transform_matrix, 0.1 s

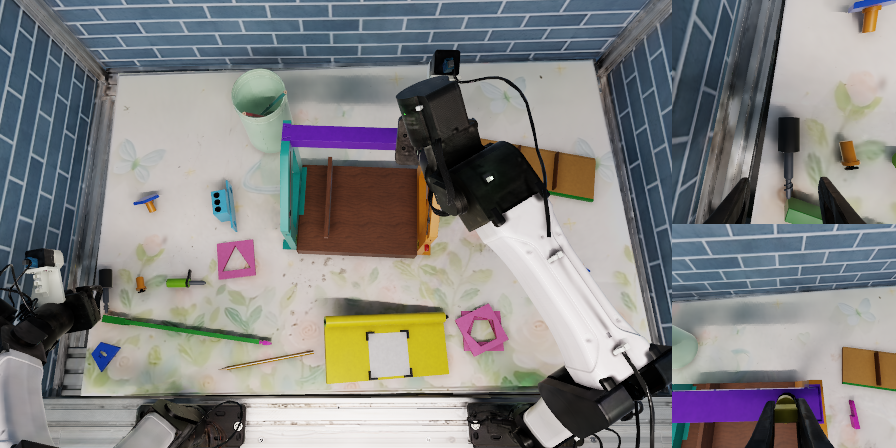R 468 -110 279, 70 -4 -71, -6 -100 0, 15. L 236 504 81, 50 8 -86, 17 -99 0, 50. Camera 154 18 868, 26 2 -97, -1 -100 -2
right matrix: 0.709 -0.055 0.703 0.468 -0.041 -0.998 -0.037 -0.110 0.704 -0.002 -0.711 0.279; gripper: 0.015
left matrix: 0.848 0.168 0.504 0.236 0.146 -0.986 0.082 0.504 0.510 0.004 -0.860 0.081; gripper: 0.050

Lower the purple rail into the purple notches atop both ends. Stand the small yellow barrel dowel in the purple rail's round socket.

right matrix: 0.709 -0.056 0.703 0.468 -0.042 -0.998 -0.038 -0.111 0.704 -0.002 -0.711 0.279; gripper: 0.000
